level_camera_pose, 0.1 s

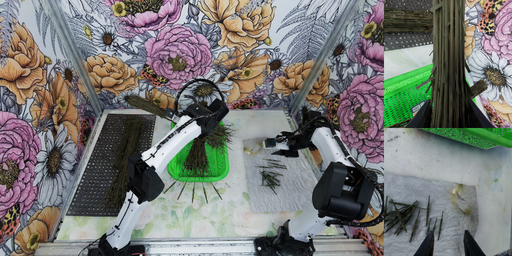R 366 706 499, -42 85 32, -4 -37 93, 37. L -17 614 561, -41 61 67, 38 -55 74, 45. Camera 865, 2 76 65, 100 -2 0
R591676375458585532496463593037 L496654390459561567538445574045

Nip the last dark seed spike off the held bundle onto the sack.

R584666376458585532496463593039 L496654391459562567538445574002
